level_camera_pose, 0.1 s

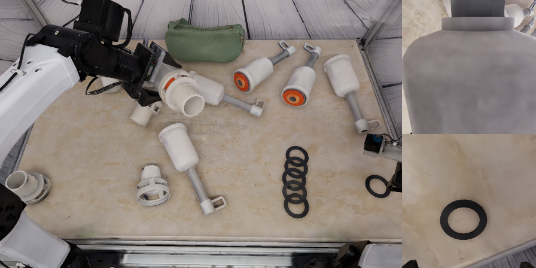R 467 602 209, 1 100 5, 49 -5 87, 78. L -82 467 386, 67 69 26, 47 -67 58, 72. Camera 695, -1 88 47, 100 1 0
R617650302501600505549495587078 L480617346567569526547433558072

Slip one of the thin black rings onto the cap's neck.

R617651300500600499552501586078 L480616347568569527546432557054
